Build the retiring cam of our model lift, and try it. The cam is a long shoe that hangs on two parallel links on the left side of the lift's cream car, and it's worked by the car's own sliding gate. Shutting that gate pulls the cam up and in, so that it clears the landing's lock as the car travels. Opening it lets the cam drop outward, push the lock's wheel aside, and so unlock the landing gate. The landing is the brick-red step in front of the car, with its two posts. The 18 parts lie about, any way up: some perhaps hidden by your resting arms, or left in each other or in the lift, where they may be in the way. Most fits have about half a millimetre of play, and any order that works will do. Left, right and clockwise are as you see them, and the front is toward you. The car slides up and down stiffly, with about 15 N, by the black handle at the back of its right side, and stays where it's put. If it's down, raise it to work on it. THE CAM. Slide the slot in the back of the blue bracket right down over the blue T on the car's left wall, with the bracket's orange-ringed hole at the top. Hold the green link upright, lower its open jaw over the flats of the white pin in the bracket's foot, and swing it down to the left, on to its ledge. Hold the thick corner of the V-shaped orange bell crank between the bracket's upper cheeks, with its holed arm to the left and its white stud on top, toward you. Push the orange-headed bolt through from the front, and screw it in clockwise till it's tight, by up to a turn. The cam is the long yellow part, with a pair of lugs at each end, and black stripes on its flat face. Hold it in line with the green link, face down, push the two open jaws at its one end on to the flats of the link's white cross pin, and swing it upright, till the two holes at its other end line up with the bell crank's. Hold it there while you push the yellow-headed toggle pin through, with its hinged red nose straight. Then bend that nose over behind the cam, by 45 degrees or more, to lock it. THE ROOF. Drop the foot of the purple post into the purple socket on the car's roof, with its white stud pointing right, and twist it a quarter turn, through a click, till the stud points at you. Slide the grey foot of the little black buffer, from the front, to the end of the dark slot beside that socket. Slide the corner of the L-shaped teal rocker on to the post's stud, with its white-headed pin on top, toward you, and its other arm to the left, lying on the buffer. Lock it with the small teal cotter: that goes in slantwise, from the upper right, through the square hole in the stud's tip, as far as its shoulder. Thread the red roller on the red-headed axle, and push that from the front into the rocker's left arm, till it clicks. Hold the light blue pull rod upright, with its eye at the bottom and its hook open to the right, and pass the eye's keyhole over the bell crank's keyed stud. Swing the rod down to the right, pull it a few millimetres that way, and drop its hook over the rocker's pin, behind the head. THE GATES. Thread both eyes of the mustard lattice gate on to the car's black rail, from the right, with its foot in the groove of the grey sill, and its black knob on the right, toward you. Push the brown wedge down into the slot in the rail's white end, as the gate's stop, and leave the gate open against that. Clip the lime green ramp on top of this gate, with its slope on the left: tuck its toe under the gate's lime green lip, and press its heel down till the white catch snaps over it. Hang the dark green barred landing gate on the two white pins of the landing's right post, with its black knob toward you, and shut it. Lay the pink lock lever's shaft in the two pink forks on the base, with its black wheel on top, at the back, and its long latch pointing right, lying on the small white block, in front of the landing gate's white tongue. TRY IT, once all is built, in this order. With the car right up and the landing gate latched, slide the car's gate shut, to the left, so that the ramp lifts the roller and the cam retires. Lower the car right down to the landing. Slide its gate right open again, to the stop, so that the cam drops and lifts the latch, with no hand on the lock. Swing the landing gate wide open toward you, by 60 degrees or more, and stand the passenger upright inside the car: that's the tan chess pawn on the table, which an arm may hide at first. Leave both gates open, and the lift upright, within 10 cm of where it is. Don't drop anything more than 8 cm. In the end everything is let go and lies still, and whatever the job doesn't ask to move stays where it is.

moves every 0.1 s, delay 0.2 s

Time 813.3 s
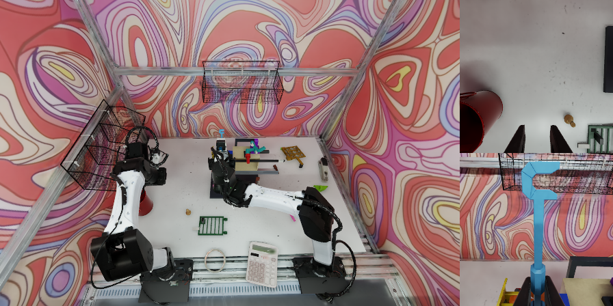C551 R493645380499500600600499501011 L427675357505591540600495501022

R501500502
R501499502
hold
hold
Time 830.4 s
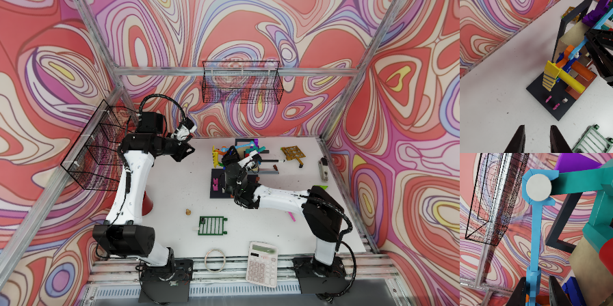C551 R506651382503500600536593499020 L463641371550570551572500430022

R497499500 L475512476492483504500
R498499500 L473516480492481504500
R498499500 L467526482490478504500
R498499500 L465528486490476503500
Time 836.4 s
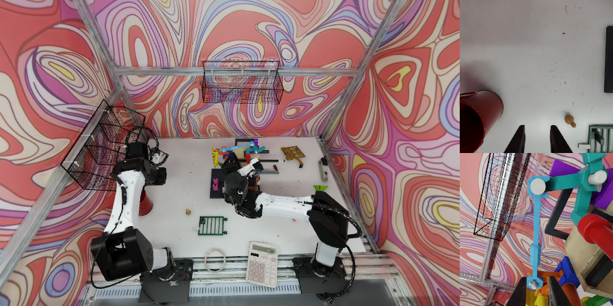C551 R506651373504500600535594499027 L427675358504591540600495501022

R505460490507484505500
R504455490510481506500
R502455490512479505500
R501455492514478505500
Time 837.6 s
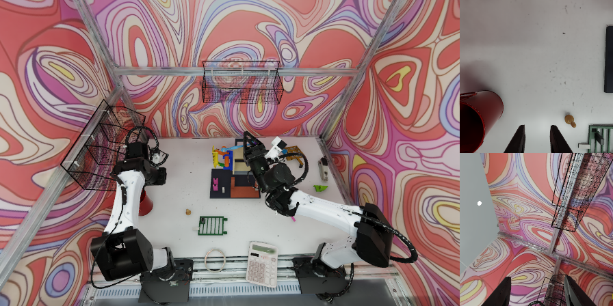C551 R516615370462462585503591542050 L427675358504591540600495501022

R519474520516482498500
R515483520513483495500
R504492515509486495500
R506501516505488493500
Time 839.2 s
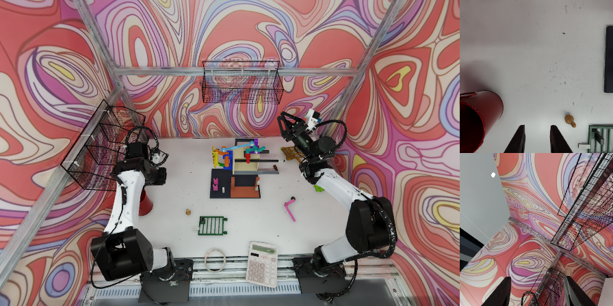C551 R552615393438462569505585552050 L427675358504591540600495501022

R519538513487493493500
R522544512485492493500
R519540511487494495500
R515547509485492495500
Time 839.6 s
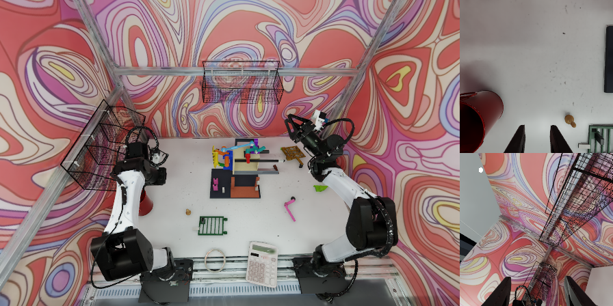C551 R561621395434471570509589545050 L427675358504591540600495501022

R511551505483489496500
R511553504483488496500
R507557501482485497500
R502559498481483498500
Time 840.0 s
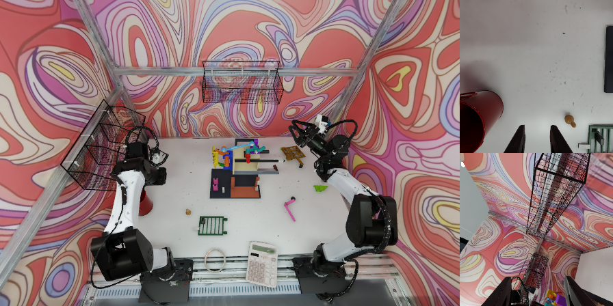C551 R566632396429482568509593535050 L427675358504591540600495501022

R497549497485484498500
R491547494485482499500
R486546492486481500500
R489539494488484500500
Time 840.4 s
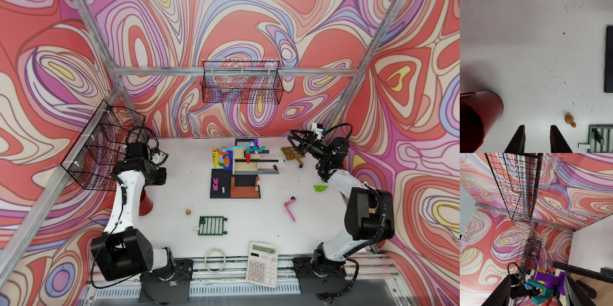C551 R566644395421491560507597523050 L427675357504592540600495501022

R485541493488483501500
R483539491490482501500
R486533492492485500500
R483532490492484500500
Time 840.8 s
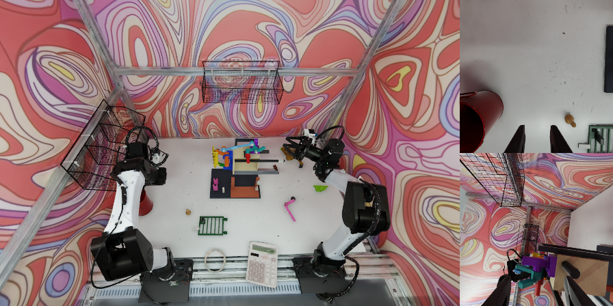C551 R562655392412497547503599512050 L427675357504592540600495501022

R484527489494485500500
R486526491494487501500
R487525493494488501500
R488522494495489500500
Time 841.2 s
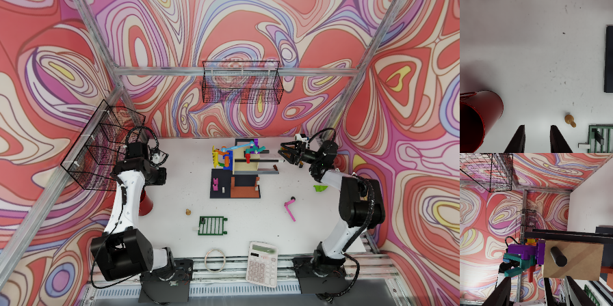C551 R557661389406499535501600506050 L427675357504592540600495501022

R490519496496490500500
R491515500497492500500
R492512504498495500500
R492509507499497500500
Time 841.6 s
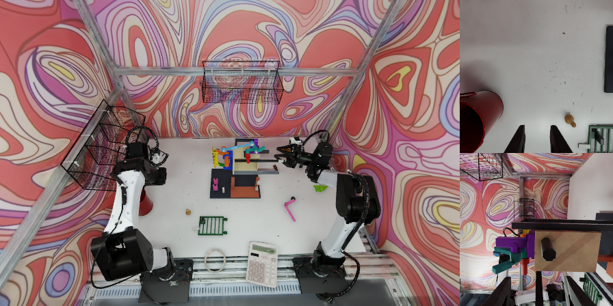C551 R553666387404500527500600501050 L427675357504592540600495501022

R492505509
R493505511
R495506510
R497507509
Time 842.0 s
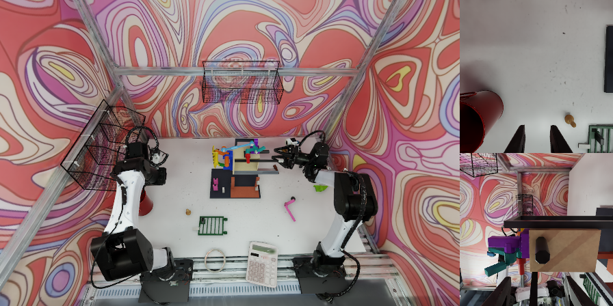C551 R551667387403500524500600500050 L427675357504592540600495501022

R499507508
R500506508
R500506508
R500506508
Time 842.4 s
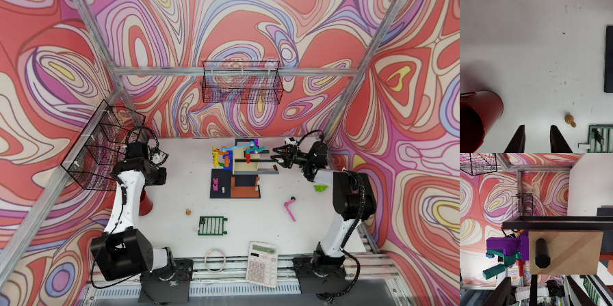C551 R550667388403500523500600500050 L427675357504592540600495501022

R500505507
R500502504
hold
hold
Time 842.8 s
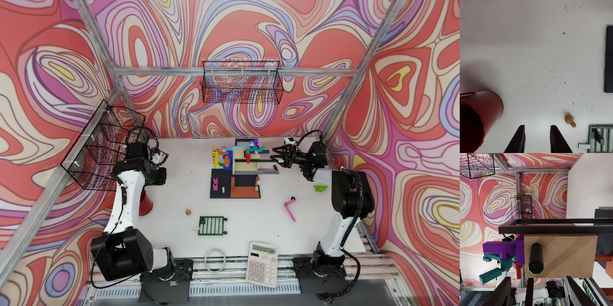C551 R550669389403500524500600499050 L427675357504592540600495501022

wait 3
R495500501501499500500
R491500502
R487500503
R486500503500499500500
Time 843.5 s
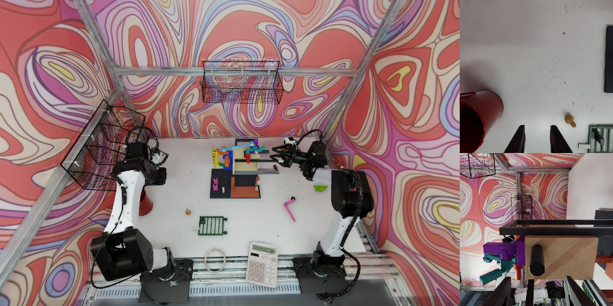C551 R549668390403500523500600500050 L427675357504592540600495501022

R491501503
R493502504
R494503504
R493502503
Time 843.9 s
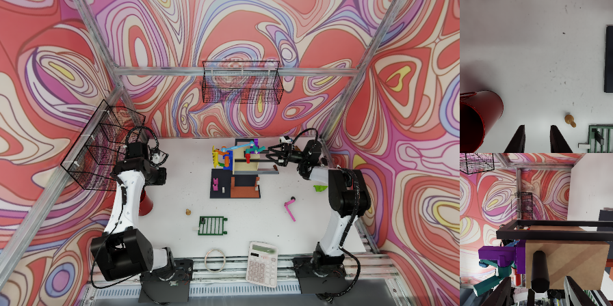C551 R545668390402500521500600501050 L427675357504592540600495501022

R492502503
R492502503
R493503504
R496504503
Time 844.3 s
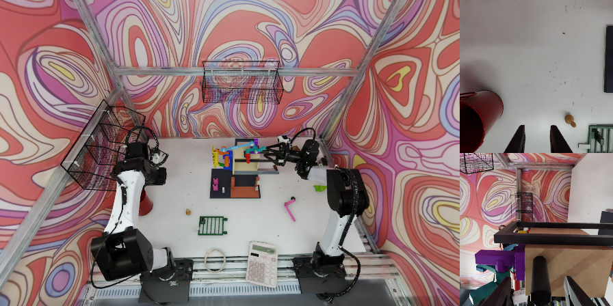C551 R542667391402499521500600502050 L427675357504592540600495501022

R499504502
R501504502
R501504501
R501504501
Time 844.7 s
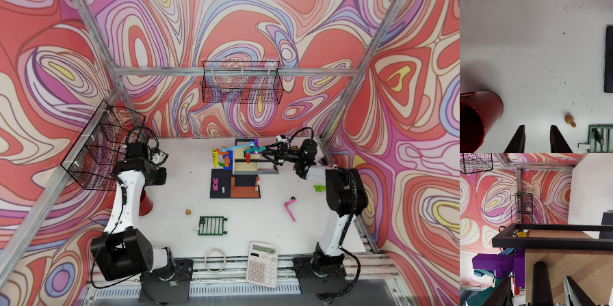C551 R541667391402499522500600502050 L427675357504592540600495501022

R501504501
R501503501
R501503501
hold
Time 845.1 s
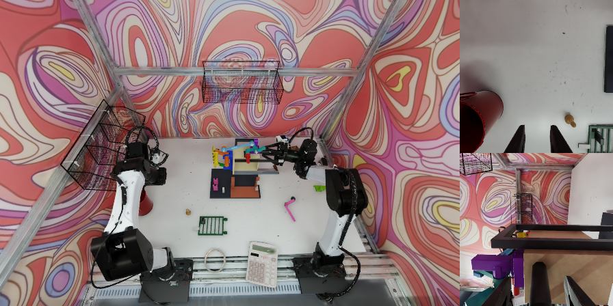C551 R541668392402500522500600501050 L427675357504592540600495501022

hold
hold
hold
hold
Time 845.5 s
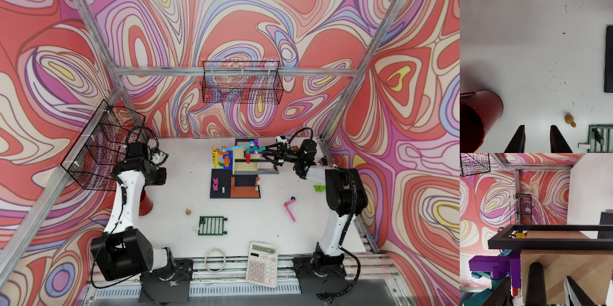C551 R541668392402500522500600500050 L427675357504592540600495501022

R501499500501500500460
R501499500501500500460
R501499500501500500469
R500500500500500500484
R500500499500500500485
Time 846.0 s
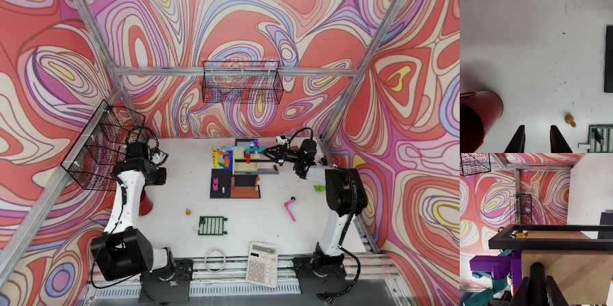C551 R541668392402500522500600501016 L427675357504592540600495501022

R500500499500500500485
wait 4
R500496499
R500493500
R500489499
R500486500
R500486500
R500486500
R500486500
